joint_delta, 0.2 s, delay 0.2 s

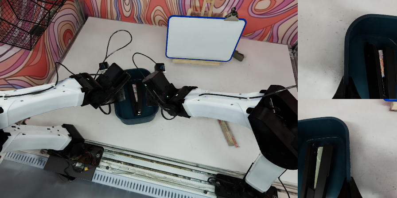R joints 61 105 63 -9 19 36, 272 66 76, 59 36 -73, 36 -92 -16, 5. L joints -35 63 33 -35 -23 -54, 233 218 74, 53 9 -85, 38 -91 14, 5. Camera -126 -4 716, 49 12 -86, 22 -98 0

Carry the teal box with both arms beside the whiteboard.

R500498502501511494495 L498500504506494497495
